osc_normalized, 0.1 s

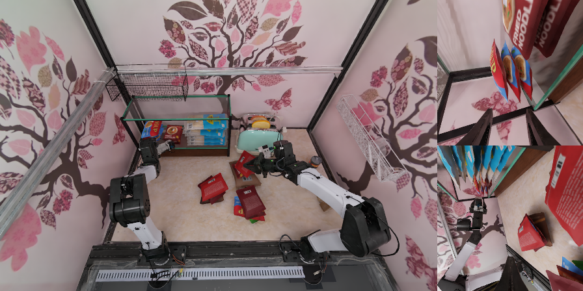R 319 -66 204, 32 82 -46, -21 -41 -89, 0. L 497 419 166, 90 32 -31, -30 -7 -95, 42. Camera -123 61 883, 64 0 -77, -2 -100 -1

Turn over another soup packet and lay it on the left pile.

[0.003, 0.030, -0.017, -0.027, 0.008, -0.001, 1.00, -0.061, -0.053, -0.013, -0.001, -0.002, -0.081, 0.08]
